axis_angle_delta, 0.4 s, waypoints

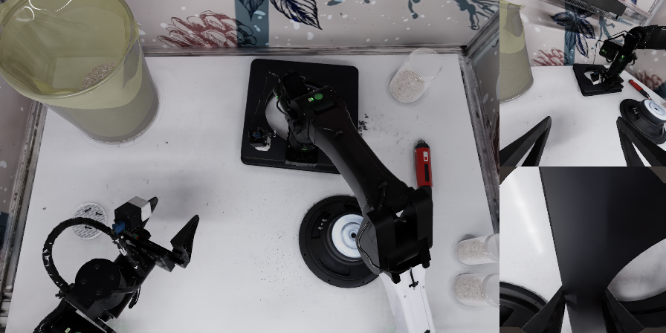R 442 -103 43, 3 -1 -100, 100 -10 3, 48. L 271 151 197, 84 -46 -29, -41 -88 23, 90. Camera 147 2 848, 31 1 -95, 0 -100 -1

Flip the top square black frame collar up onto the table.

right position: -0.5 0.0 5.4; rotation: 0.08 -0.97 -0.22 6.6; gripper: 0.3
left position: -0.5 -1.0 0.3; rotation: -0.91 0.36 -0.22 8.5; gripper: 8.5
